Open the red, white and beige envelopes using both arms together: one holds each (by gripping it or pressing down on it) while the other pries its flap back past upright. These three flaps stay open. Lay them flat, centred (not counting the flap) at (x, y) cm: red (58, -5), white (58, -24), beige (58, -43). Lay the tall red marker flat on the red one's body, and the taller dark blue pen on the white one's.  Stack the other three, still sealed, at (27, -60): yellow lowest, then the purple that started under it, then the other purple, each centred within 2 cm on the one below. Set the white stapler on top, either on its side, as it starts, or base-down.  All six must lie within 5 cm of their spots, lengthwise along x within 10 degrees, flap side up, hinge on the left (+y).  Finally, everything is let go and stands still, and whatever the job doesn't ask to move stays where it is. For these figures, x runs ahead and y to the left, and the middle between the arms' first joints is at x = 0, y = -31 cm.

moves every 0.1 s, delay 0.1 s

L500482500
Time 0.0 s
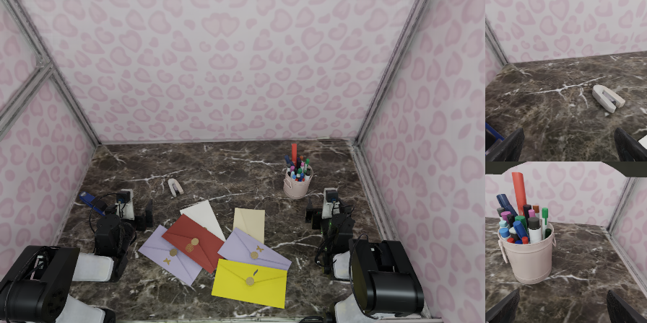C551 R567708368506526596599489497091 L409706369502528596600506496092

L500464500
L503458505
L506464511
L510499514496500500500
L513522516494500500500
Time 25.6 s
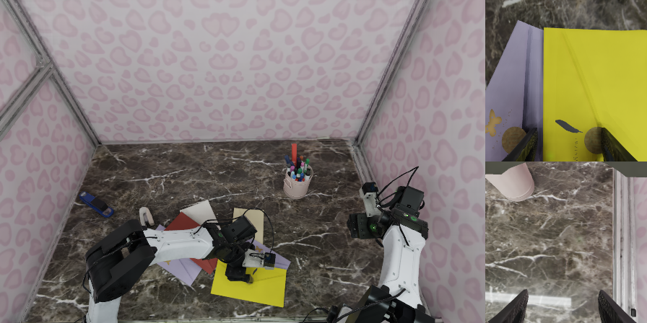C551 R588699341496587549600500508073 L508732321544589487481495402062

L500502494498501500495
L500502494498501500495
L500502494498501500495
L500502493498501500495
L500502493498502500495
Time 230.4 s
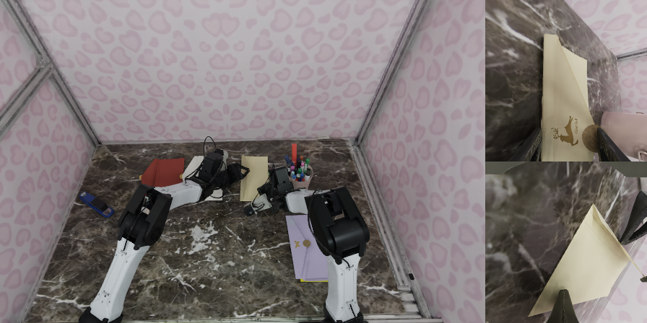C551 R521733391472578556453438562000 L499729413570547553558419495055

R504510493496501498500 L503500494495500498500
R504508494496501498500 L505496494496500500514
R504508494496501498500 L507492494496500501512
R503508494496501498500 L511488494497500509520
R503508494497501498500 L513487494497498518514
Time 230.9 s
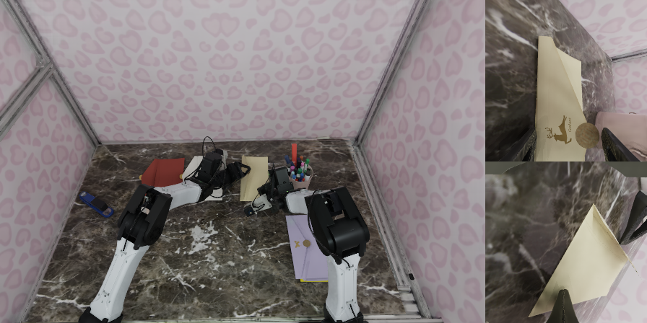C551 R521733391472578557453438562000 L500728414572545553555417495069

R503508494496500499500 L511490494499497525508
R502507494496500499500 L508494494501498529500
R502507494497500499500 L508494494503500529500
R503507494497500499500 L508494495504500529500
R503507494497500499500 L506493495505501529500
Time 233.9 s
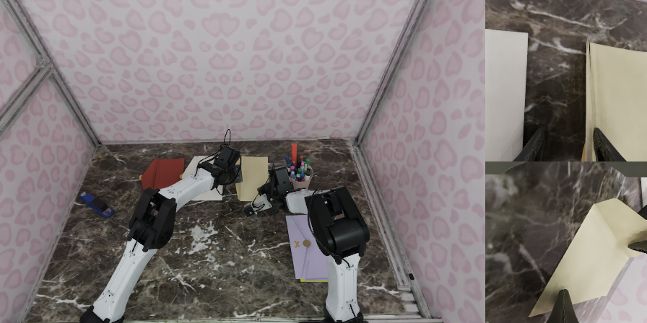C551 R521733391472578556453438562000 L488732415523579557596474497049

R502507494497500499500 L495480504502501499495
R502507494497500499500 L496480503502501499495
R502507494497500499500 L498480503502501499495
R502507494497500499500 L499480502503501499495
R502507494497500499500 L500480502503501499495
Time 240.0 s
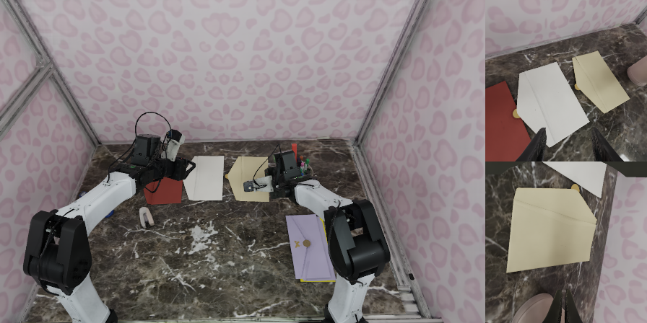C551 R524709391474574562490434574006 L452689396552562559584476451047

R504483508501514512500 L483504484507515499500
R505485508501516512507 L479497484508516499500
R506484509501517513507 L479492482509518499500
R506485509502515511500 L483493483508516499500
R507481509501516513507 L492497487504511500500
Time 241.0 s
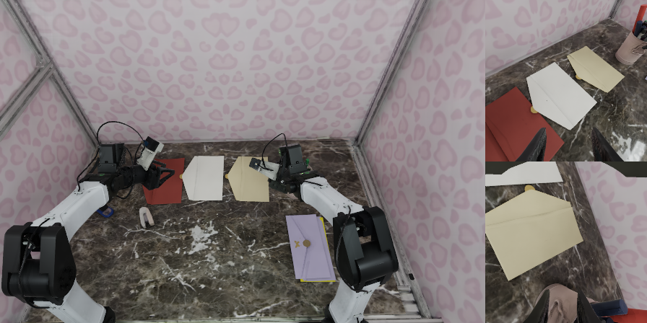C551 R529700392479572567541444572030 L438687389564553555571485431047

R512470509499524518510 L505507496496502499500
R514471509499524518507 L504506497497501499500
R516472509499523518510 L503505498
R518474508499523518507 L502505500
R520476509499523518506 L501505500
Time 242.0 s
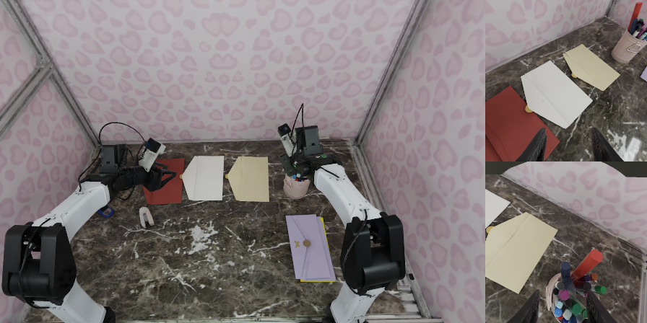C551 R541686395489572569590477538048 L439688388566554552569483430047

R508495510502509507500 L499503501
R507497510502508506500 L499502501
R508499511502508506500
R509499511502508506500
R508499512502508506500
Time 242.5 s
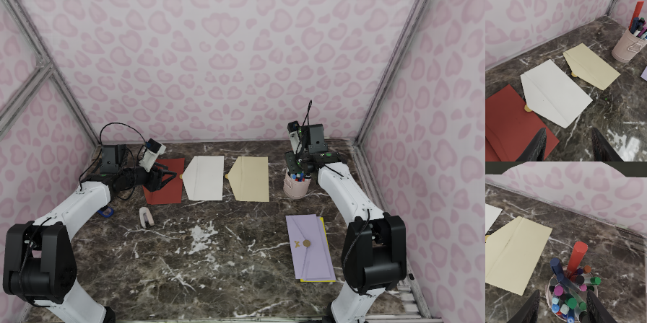C551 R545685395491573568595486528048 L439688388566554552570482430047

R507500512502507505500
R504500512503505503500
R502502511503503502500
R500502511503501500500
R500502511503501500500
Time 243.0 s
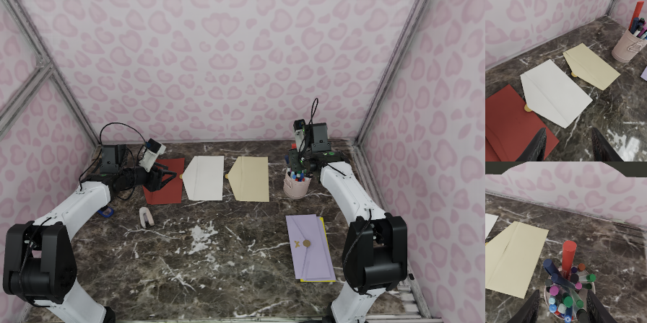C551 R547684396492573568597491521049 L439688388566554552570482431047

R500503511
R500502511
R500502510503500500500
R500500508
R500498506
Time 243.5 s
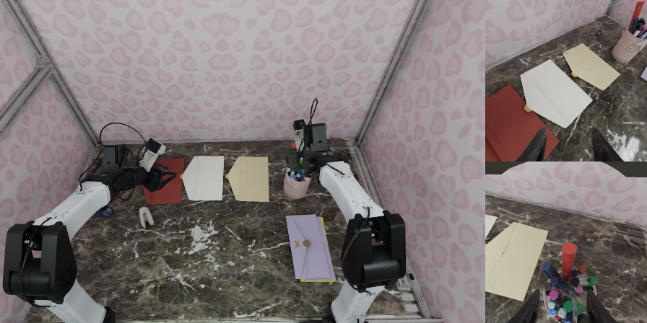C551 R546686397492572569598492521049 L439688388566554552570482431047

R500498503
hold
hold
hold
R501502499
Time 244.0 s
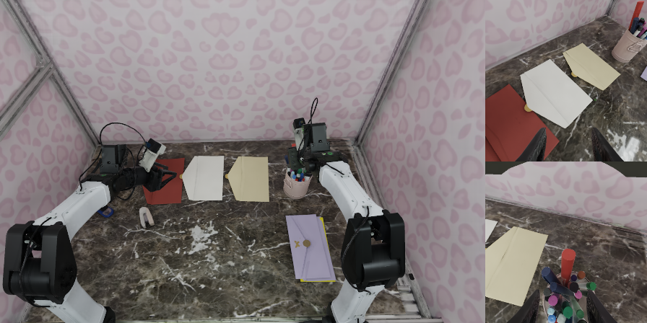C551 R546685398492570571598491520049 L439688388566554552570482431047

R501502499
R501502499
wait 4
R500507506500501500495
R501512514501502501495
R502516520502503502494
R503514523504503503494
R502504518505503503495
R500499517505502502500
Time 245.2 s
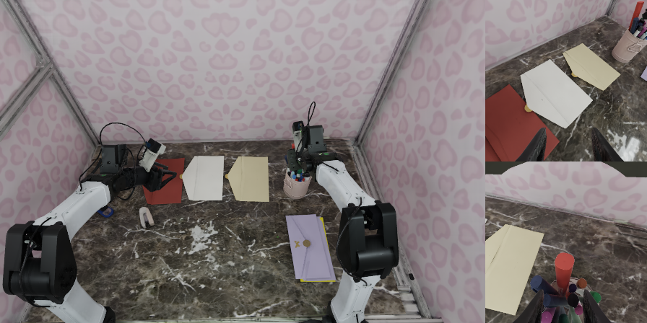C551 R547693403493572569598492519040 L439688388566554552570482431047

R498497515504501502500
R497499515504501502500
R497499513503501502500
R498497511503501502500
R498496511503501501500
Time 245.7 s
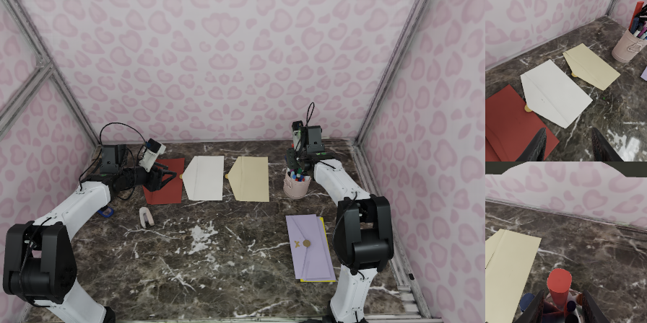C551 R547695407493571570598492518039 L439688388566554552570482431047

R498496511503501501500
R498498511503501501500
R497498510503501501500
R497496507503500502495
R497494506502500502495
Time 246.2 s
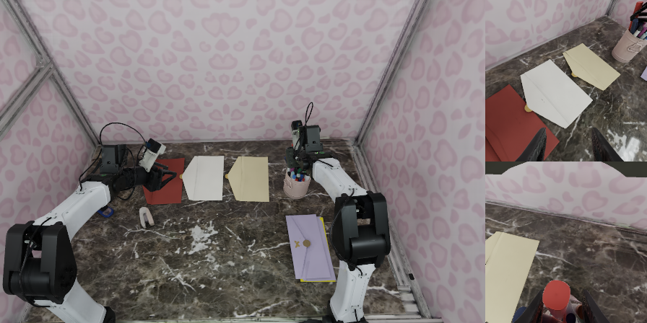C551 R548697409494570571598492517038 L439688388566554552570482431047

R497493505503500502494
R497493504502500502494
R497495503502500502494
R498495503501500501494
R498496502501500501494
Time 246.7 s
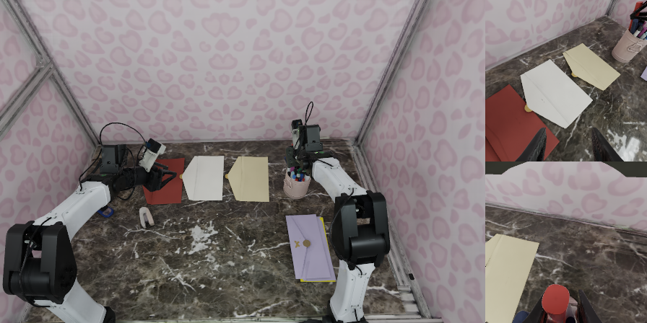C551 R547696410494569572598492516028 L439688388566554552570482431047

R498497502501500501494
R499500500500500500494
R499501499500500500494
R499501499500500500494
R499501499500500500494
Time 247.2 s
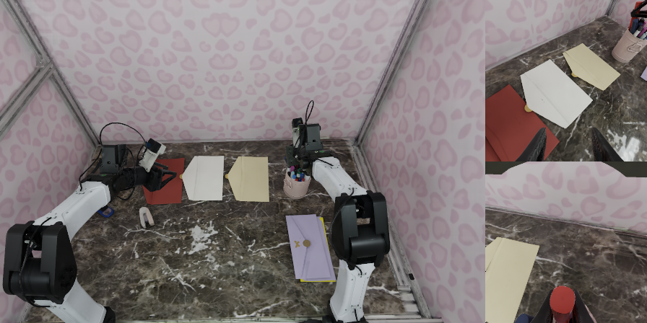C551 R547695411494569573598492516018 L439688388566554552570482431047

R500501499500500500494
R500502499500500500494
R500502499500500500495
R500502499499500500507
R500502499
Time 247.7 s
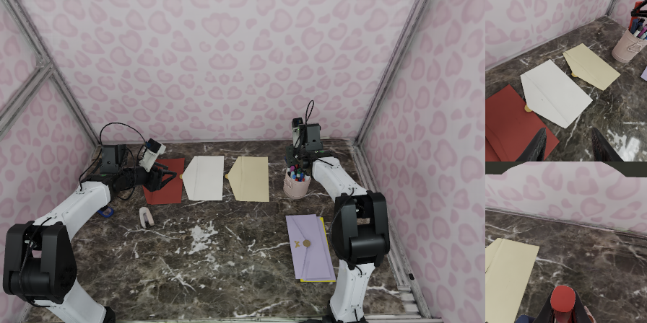C551 R547695411494568573598492516016 L439688388566554552570482431047

R500502499
R500502499
R500502499
R501502499
R500502499
R500502499
R500502499
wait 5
R499495500
R498490502
R498477504501500500500
R498465506504500501500
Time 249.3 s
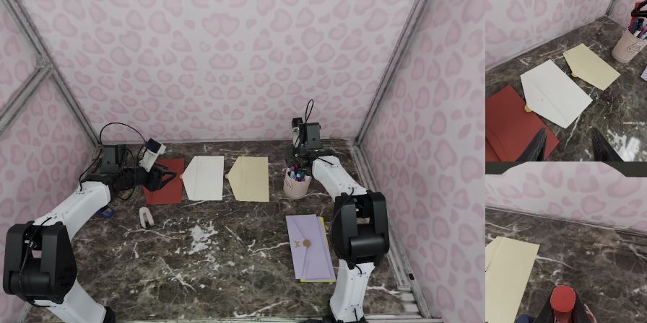C551 R547695411494570571598493516016 L439688388566554552570482431047

R499452506506500502500
R499444505507500502500
R498436502508500502500
R498432500509500503500
R499430497508500503500
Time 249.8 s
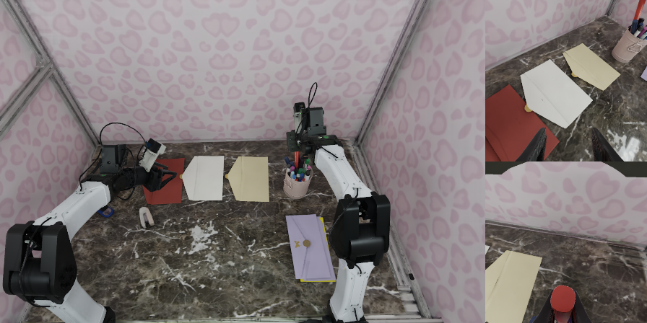C551 R547679414493566575599493515016 L439688388566554552570482431047

R500427494509500503500
R501428491509499503500
R501436488508499503500
R502448486506499503500
R504455486506500503500
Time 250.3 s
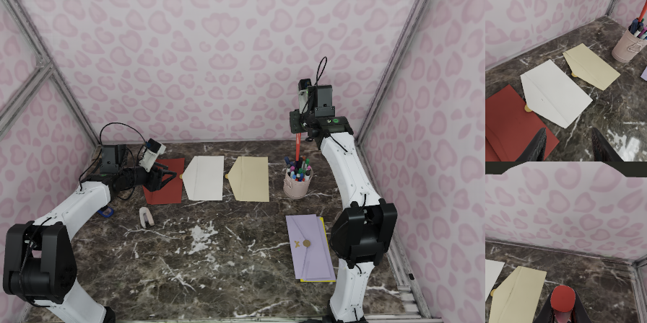C551 R546657415491559580599495515016 L439688388566554552570482431047

R488468489503497507500
R473476491501494511500
R462479494500492513500
R454493497498490514500
R450507499495489515500
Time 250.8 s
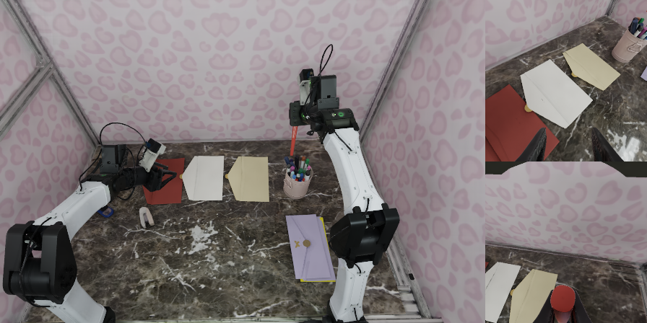C551 R542648412484557581598502518016 L439688388566554552570482431047

R454514499494489515500
R457515500495490516500
R458514499497490517500
R460514500498490516500
R459517501498489516500
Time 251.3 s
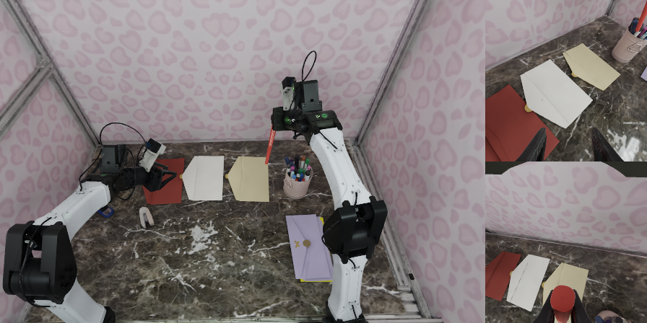C551 R525658411463561570593523528016 L439688388566554552570482431047

R459514503500488517500
R461516504500489517500
R460519504500489517500
R458519504500488518500
R459516503500488517500
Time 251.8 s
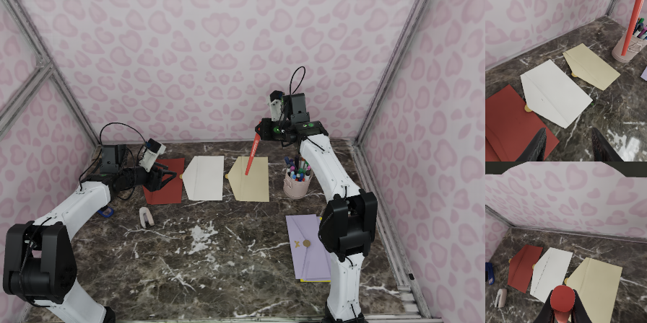C551 R512670411445558561584542535016 L439688388566554552570482431047

R459515503500488518500
R459515502500488518500
R461514501501489517500
R459516501500488517500
R458516500500488518500
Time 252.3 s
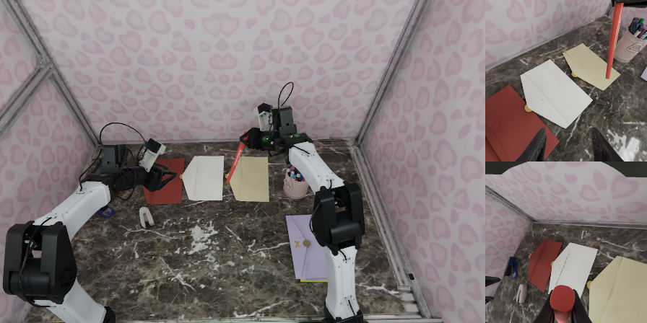C551 R500680412430551551571558539016 L439688388566554552570482431047

R460513500500488518500
R458513499500488518500
R457510499500488518500
R457507498500488517500
R458501498501488517500
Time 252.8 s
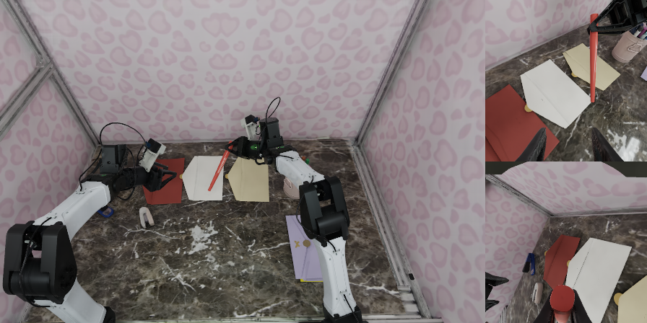C551 R486692412417540539554573541016 L439688388566554552570482431047

R461492500502490516500
R466483501504491515500
R471480500505492513500
R476481500505493511500
R481484499505494509500
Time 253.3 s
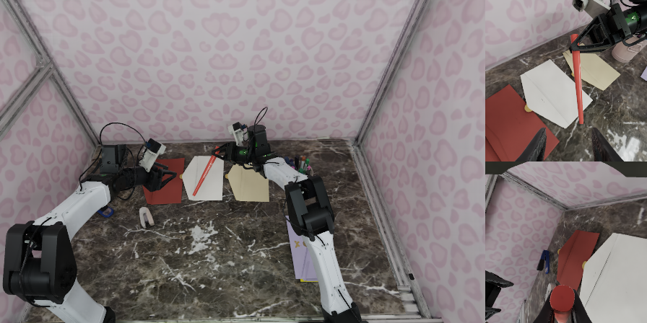C551 R472699412408528527537584540016 L439688388566554552570482431047

R484484499503497507500
R486484499501498506500
R485482499499499506500
R485482500499499505500
R486484500498500505500
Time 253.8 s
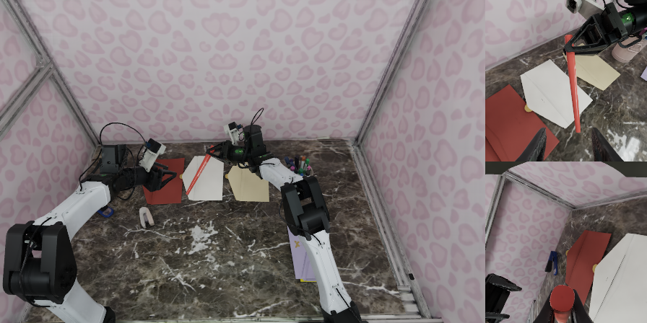C551 R468697412406524525532587537016 L439688388566554552570482431047

R488487500498500504500
R491491500499500503500
R494493501
R495494501
R496494501503500501500
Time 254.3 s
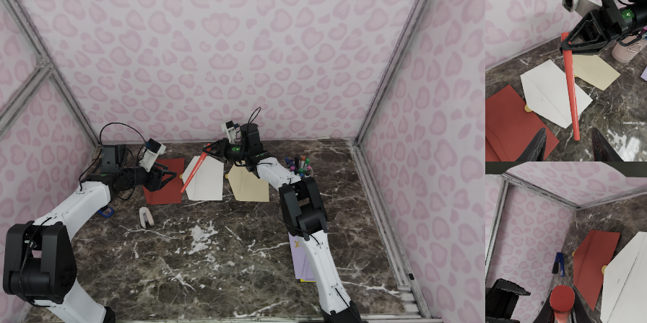C551 R465695412405522524529590532016 L439688388566554552570482431047

R496493501503500501500
R496493500503500501500
R497495500503500501500
R499496501
R500497501
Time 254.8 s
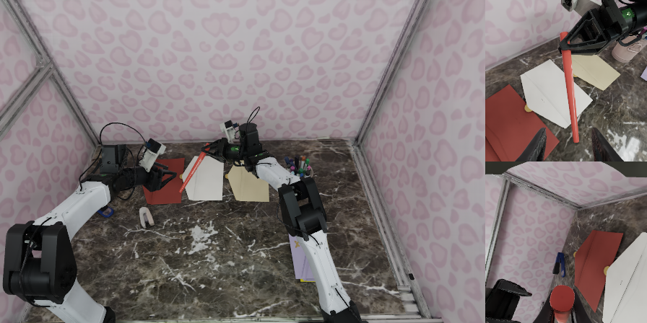C551 R464694412405521524528590533016 L439688388566554552570482431047

R501498501
hold
hold
hold
hold
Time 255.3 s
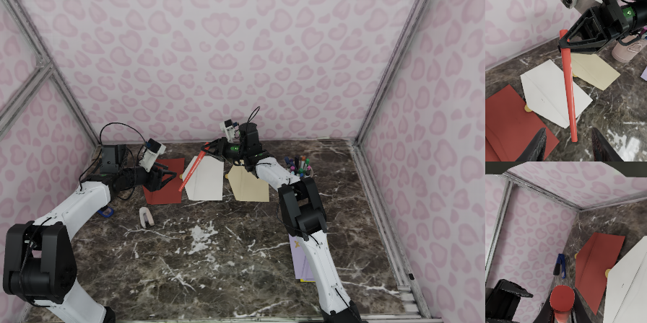C551 R464693412405520524528590534016 L439688388566554552570482431047

hold
L511509506499497499500
L521518511498493498500
L529525516497490496500
L522522514497490497500
L514514519499491498500
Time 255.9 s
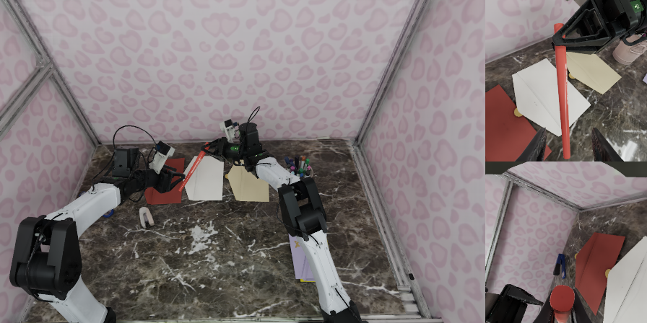C551 R464693412405520524528590534016 L447695389565555552571479433047

L510507521502493499500
L509506522503495499500
L510503521503496499500
L511497520504498499500
L508491517505498499500
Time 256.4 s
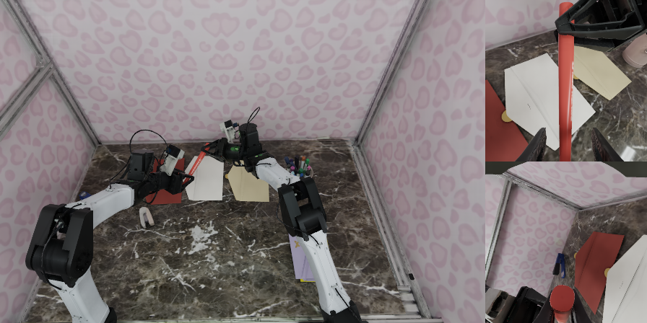C551 R464694412405520524528590534016 L451703393563557553575476438047

L506491515504498499495
L505493513504498500495
L506495513503499500493
L507497513503499500500
L507497513
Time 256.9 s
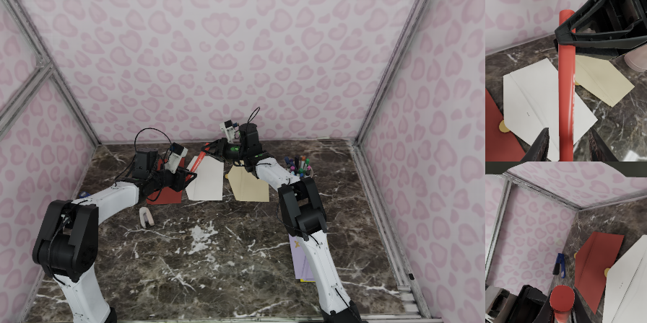C551 R464694412405520524528590534016 L453703397563556555575477438040

L506496511503499500500
L504494509503499500495
L502492508503499499495
L502491508503498499492
L502491508503499499492
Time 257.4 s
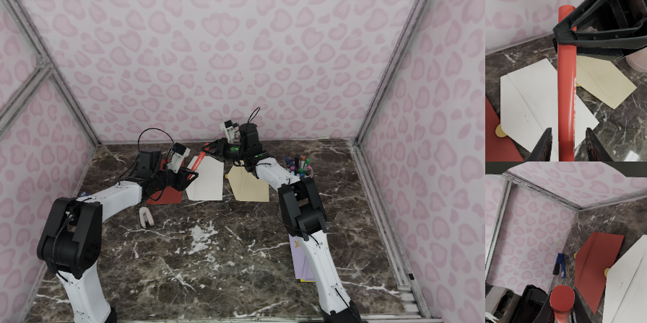C551 R464694412405520524528590534016 L455705398563556555575477438033

L501493506502499500492
L501496504502499500492
L500499501500499500492
L500501500500500500492
L500502499499500500492
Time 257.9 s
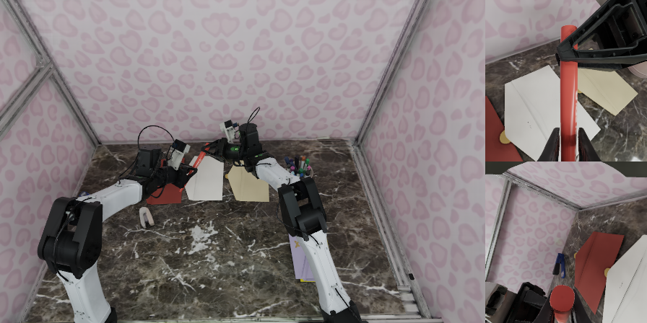C551 R464694412405520524528590534016 L455702400562554557576478438019

L500502499499500500493
L500502499499500500494
L500501499500500500495
L500501499500500500495
L500501499499500500506
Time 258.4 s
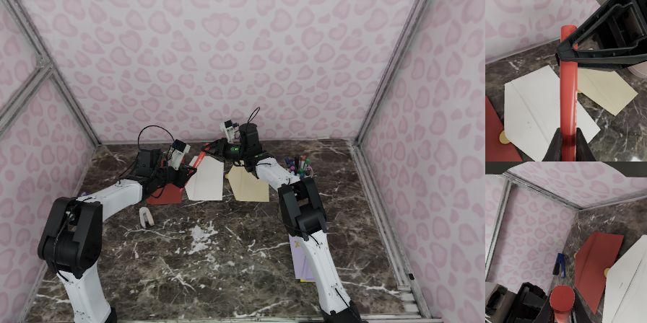C551 R464694412405520524528590534016 L455702400562554557576478438014

hold
hold
hold
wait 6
R500499500500500500526
R500499500500500500526
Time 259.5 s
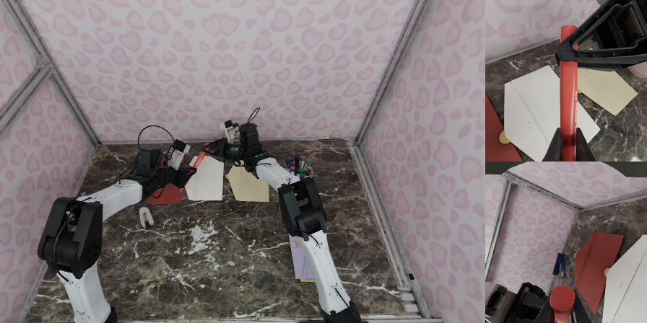C551 R464694412405520524528590534021 L455702400562554557576478438014

R500499500500500500515
hold
L500498501
L500498501
R514496496 L500498501
R528494492 L500498501
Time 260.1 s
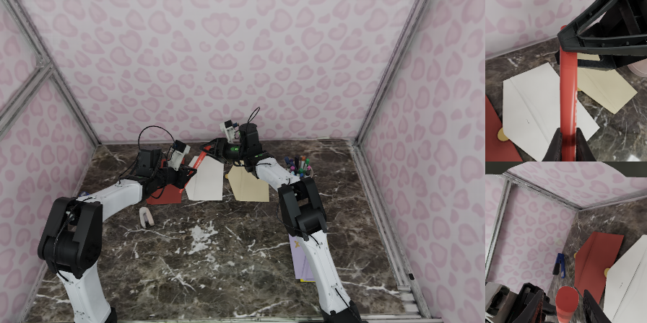C551 R464694412405521524528590534041 L455703400562555556576477439014

R531479491502500496500 L500498501
R531458497506500494500 L500498501
R523449498508499492500 L500499501
R521463494508498489500 L489506505498494503500
R523483492506498486500 L477515508494487507500
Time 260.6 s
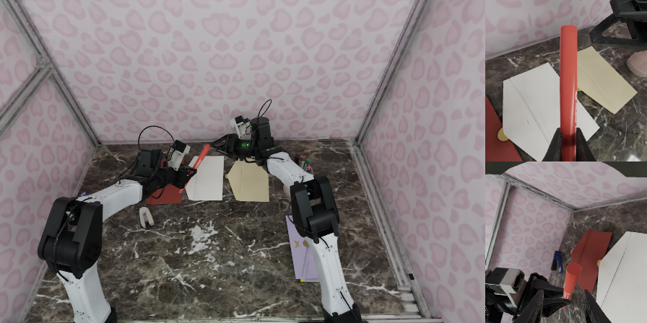C551 R475686410407526526535587535041 L455703400562555556576477439014

R527505491504499483500 L467522510490482509500
R531515494503500481500 L463528510487478510500
R533514496504501480500 L458531509486476511500
R533507495505500481500 L454532508485475512500
R532499494507500481500 L452532508484474512500
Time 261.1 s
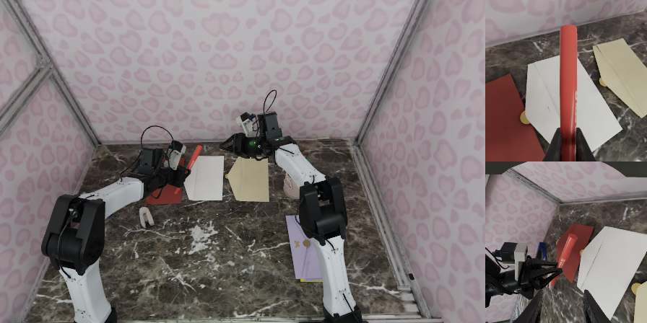C551 R483687408413541526549578539041 L448709403547564561587481454014

R532495493508500481500 L452532507484474512500
R532493494508500481500 L453534505484474512500
R533494494507500481500 L454536502484474512500
R533494495506500481500 L460541499484474512500
R534496494506500481500 L465544497484474512500
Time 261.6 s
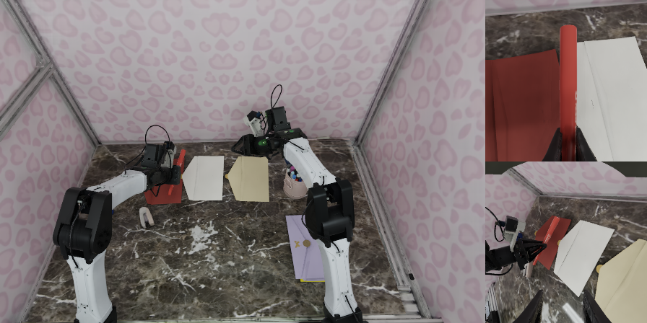C551 R496687405425559530566560546041 L433720408518579558598489485014

R534495494506500480505 L474537494487480509500
R534494493505500480505 L482529491491487506500
R534492493506501481500 L487518490494492504500
R534492493506501481500 L491511493497495503500
R535493493506501481500 L493510493497496502500
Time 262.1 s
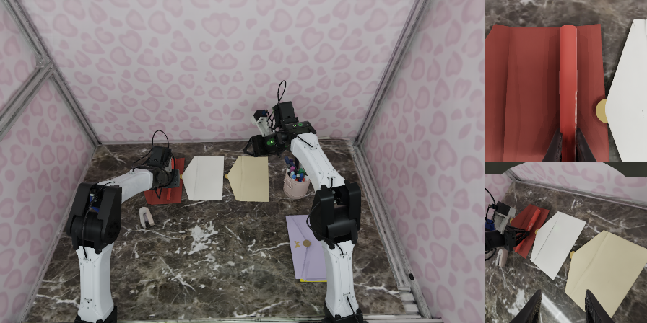C551 R508686404440572535577540550045 L427731408502585552600496503014

R536497492504501480500 L493510493497497502500
R536501492503501480500 L494510493497497502514
R536502492503501480500 L494510493497497502500
R536500492504501480500 L494510493497497502514
R536499492504501480500 L494511493496498502505
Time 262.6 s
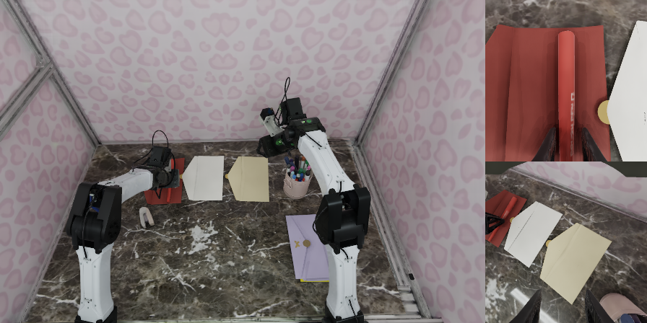C551 R519684402458581541583517552045 L426731408501585552600496504028

R536499492504501480500 L495507493496498502500
R536500493504501480500 L496503493497499501500
R534502493503502482500 L497486494
R530502494502502485500 L498475495
R525502496502502487500 L499466496
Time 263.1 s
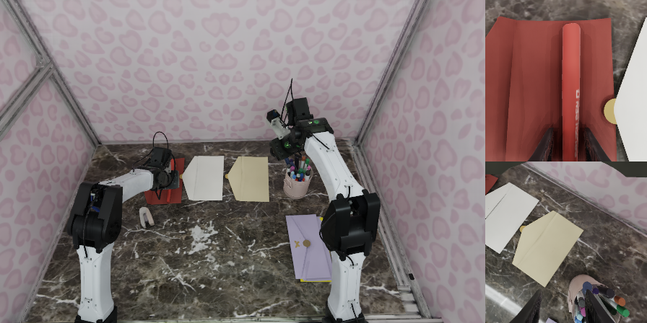C551 R531682400476585546585495553045 L425732407499587550600498505032

R520501497501501490500 L500459499
R517505498501501491500 L500460502
R516508498502501492500 L500464502503500500500
R515510498502502493500 L500469502503500500500
R513508501502502494500 L500473502503500500500
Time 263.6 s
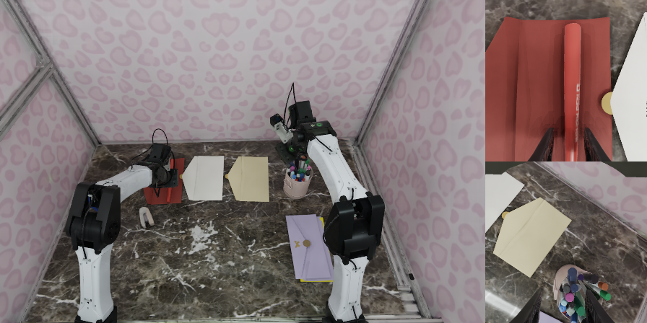C551 R537684398486587547583484553045 L425729406498588547600499506032

R511504504503502495500 L499473503504500500500
R511503504504502496500 L500473504504500499500
R511504502503502496500 L500474505505500499500
R511503502503502496500 L501481504504500499500
R508500504503501497500 L500492501
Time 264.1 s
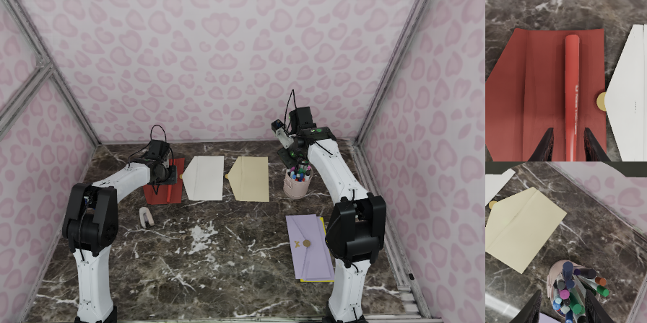C551 R540688397491587548582479553045 L425724406498588548600499506032

R506499503502501499500 L500503499
R504498503 L500506499
R504499502 L500506499
R504499501 L500506499
R504499501 L500506499
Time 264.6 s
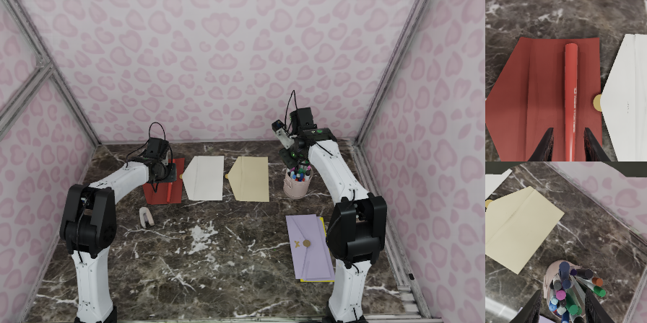C551 R541688398492587549582477553045 L425721407499586550600498506032

R503499501 L501506499
R502499501 L501505499
L500505499
L500505499
L500505499
L500505499
L500505499
L500505499
L501505499
L501504499
